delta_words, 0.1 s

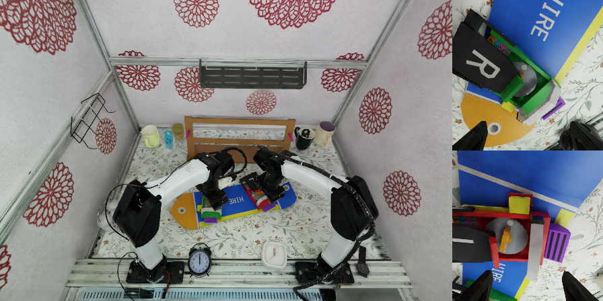R 177 782 419, -4 100 5, 53 6 -85, 73. L -48 760 380, 1 100 2, 62 1 -78, 86. Camera 876, 1 77 64, 100 -1 0

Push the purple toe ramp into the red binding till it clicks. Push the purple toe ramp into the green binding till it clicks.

R right 4 up 3 near 5 tipnear 3 ccw 13 tipright 2 open 4 L left 5 away 8 tipnear 1 ccw 16 tipleft 1 open 4
